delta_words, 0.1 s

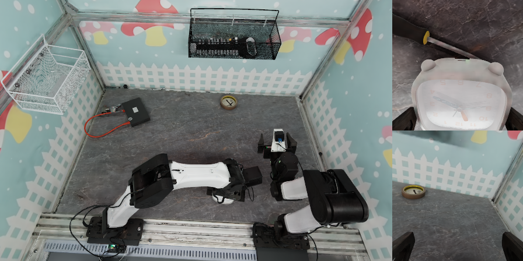R 343 723 474, 12 7 99, 97 -23 -10, 94. L 132 826 272, 3 99 15, 98 0 -20, 94. Camera 875, 2 82 57, 100 -2 0

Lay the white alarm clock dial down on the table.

L right 2 down 9 away 6 cw 1 tipright 1
